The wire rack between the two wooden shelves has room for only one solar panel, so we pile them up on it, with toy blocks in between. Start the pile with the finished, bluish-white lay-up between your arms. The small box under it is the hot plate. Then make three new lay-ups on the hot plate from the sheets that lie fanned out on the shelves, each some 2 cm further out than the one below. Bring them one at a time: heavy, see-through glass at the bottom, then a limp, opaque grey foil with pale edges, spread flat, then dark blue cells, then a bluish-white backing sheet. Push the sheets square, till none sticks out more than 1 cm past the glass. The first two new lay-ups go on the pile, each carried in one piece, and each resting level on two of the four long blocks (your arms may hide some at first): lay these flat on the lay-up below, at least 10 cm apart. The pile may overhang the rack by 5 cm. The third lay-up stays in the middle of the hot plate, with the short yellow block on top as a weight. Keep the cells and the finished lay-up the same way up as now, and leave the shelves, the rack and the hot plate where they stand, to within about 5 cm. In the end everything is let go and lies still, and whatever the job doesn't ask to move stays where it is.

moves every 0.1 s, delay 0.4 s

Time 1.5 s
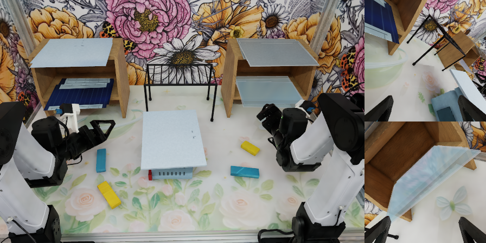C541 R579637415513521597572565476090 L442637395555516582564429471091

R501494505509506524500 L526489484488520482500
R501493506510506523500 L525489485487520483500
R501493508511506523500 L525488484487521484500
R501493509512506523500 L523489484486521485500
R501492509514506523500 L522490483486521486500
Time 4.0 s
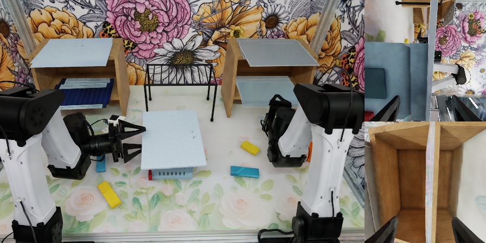C541 R584636428521501598500600499071 L474635382596502526501400505071

L501498502
hold
hold
hold
hold
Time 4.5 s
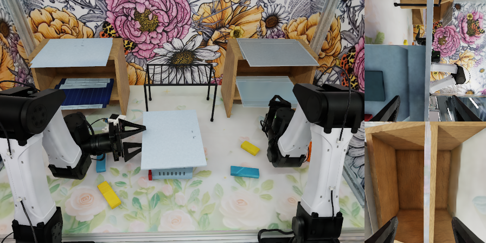C541 R584637428521502598499600498071 L474634382596501527500400503071

L500500501500500500460
L500500501500500500460
L500500501500500500460
L500500500500500500468
L499500500500500500478
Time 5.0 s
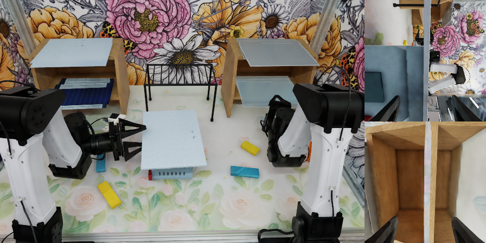C541 R584637429521502598499600498071 L474634383596501527500400502062

hold
hold
hold
hold
hold
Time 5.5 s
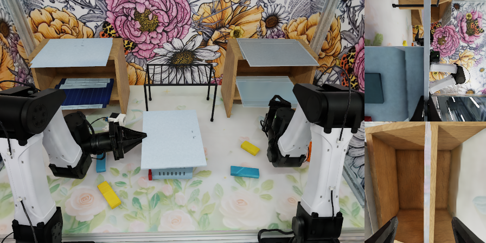C541 R584637429521502598499600498071 L474634383596501527500400502006

L500486500502500500496
L501471501506500499496
L501458501506500499496
L501446502508499499496
L506431509510493497496
L511422515510488496496
L516425524509482495496
L517430531507476493496
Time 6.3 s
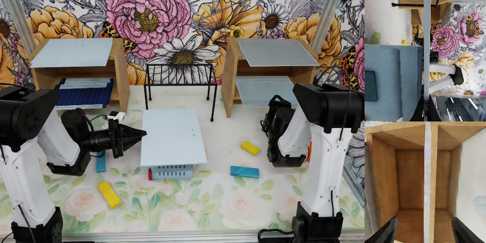C541 R584637429521502598499600498071 L474630383596502527500400504006

L514442540506471493496
L511449545505468493496
L507452548507467493496
L505449549509466492496
L504450548511466491496
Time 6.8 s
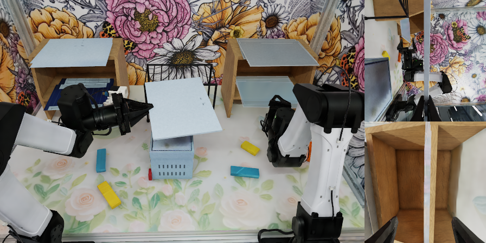C541 R584637429521502598499600498071 L480609387593497536498400497006

L503452547511467490496
L502453545511467489496
L501449544512467488496
L500450544513467488496
L499451544513467488496
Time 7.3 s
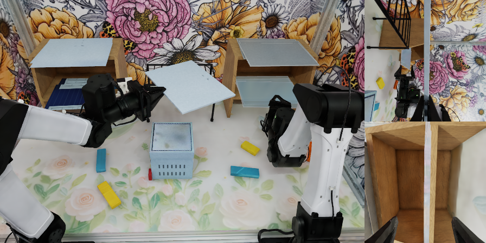C541 R584637429521502598499600498071 L488605403574501568499400503006

L497456544512467489496
L497460544511467489496
L493457531512476489496
L494459527512476489496
L496462526512475490496
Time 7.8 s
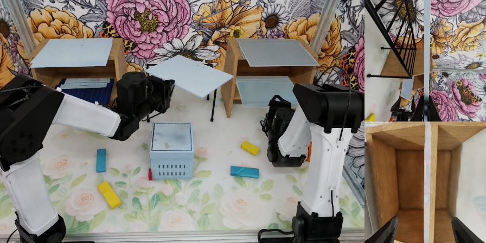C541 R584637429521502598499600498071 L493609419546505589501400505006

L502466525512472490496
L505473519511471491496
L503483508509471493496
L500487502509472493496
L496484499509476493496
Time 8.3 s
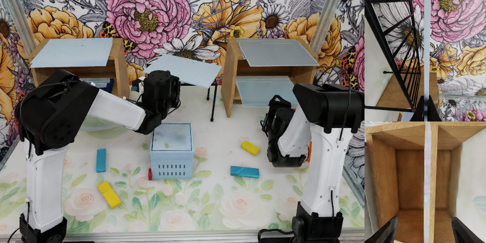C541 R584637429521502598499600498071 L495614432517507598502400507006

L491486498508482494496
L488489499507487495496
L488492501506490496496
L489494502505491496496
L492495501504493497496
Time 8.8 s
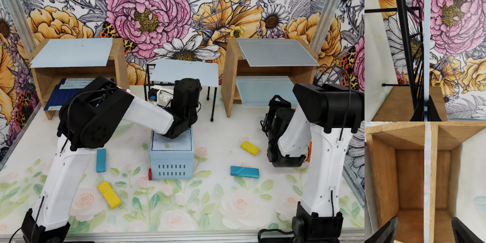C541 R584637429521502598499600498071 L501620434491504599502400505006

L494496501503494498496
L495498500503495499496
L496500500502495500496
L496502500502495500496
L495501500501496500496
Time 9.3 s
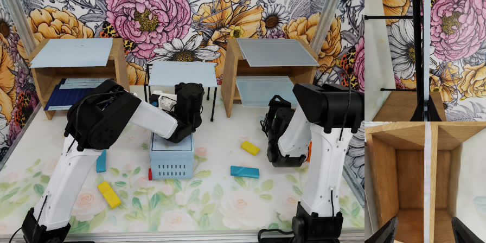C541 R584637429521502598499600498071 L500621434483502599499400502006

L495501500501496500496
L495501500501496500496
L495500500501496500496
L495500500501496500496
L495500500500496500496
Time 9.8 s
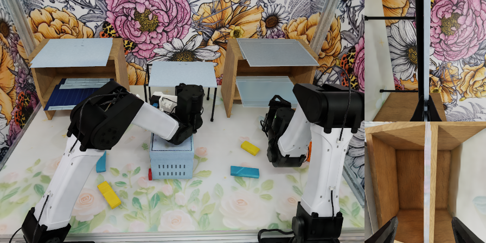C541 R584637429521502598499600498071 L500622434482500598498400500006

L495500500500497500496
L497500500
L498500501
hold
hold
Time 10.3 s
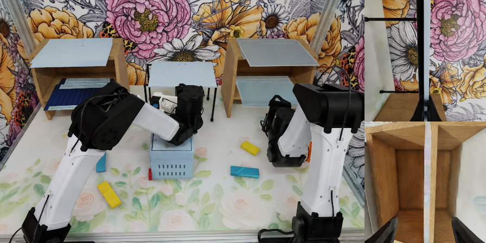C541 R584637429521502598499600498071 L500622433480500598499400499006

hold
hold
R501500500500500500460 L500500500500500500538
R501500500500500500460 L500501500500500500538
R501500500500500500460 L501501500500501500526
R500500500500500500469 L503502500
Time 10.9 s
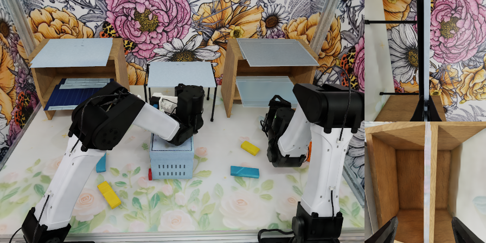C541 R584637429521502598499600498071 L499622433479500598499400499006

R500500500500500500478 L505502490
L506502479
L504493470496502505500
L501482464493501509500
L497472464491502514506
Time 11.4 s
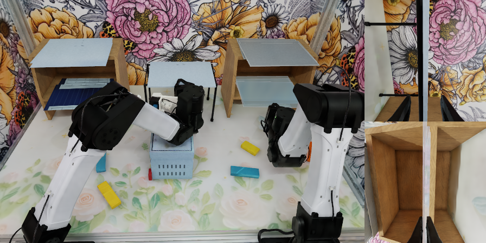C541 R584637429521502598500600498003 L498622433477500597498400499042

L491465469490502516506
R500487501504500500498 L480471476489501520507
R500475502508500500498 L473482480487501523500
R501465492508499500498 L467495481486502525505
R502456481509499501498 L463501482485503526500
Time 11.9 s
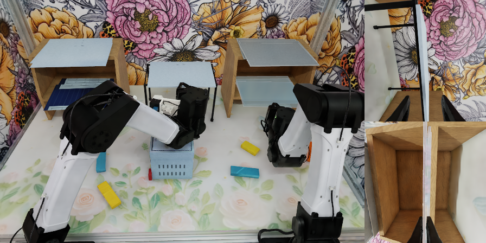C541 R584637429521502598500600498003 L500619424479504598505400505046

R503452468509497501498 L463503484487504524505
R505449461510496501498 L466503486488504521500
R505448462513494501498 L471504486490505518500
R505447462514492500498 L472506486490505517500
R503449461514490500498 L471508486490506517500
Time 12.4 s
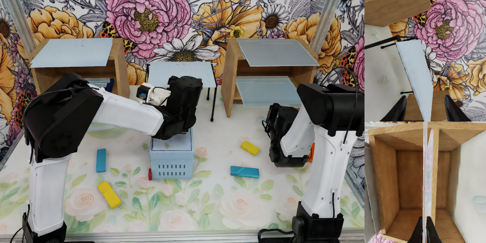C541 R585635425520504598500600496003 L491612418478512597527405518054

R501451461513489499498 L472507486490506516500
R497453460513483498498 L470510485489506517507
R494456460511478497498 L469513483489507518507
R491463470510480496498 L475512485490506515500
R479470476508475495498 L475516484490507516500
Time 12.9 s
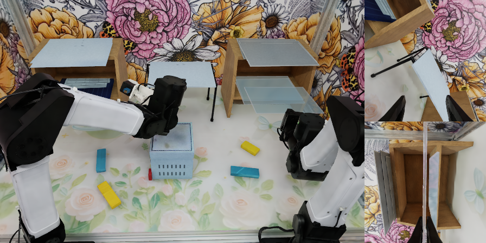C541 R590628409516506599499600494003 L479613414478519596544415527057

R470476480506471495498 L475518483489507517500
R461480478505467495498 L470524479487508519507
R458477476506467494498 L469525479486508520507
R450476476508466494498 L470527479486509519508
R446477475508466494498 L470530478485510519500
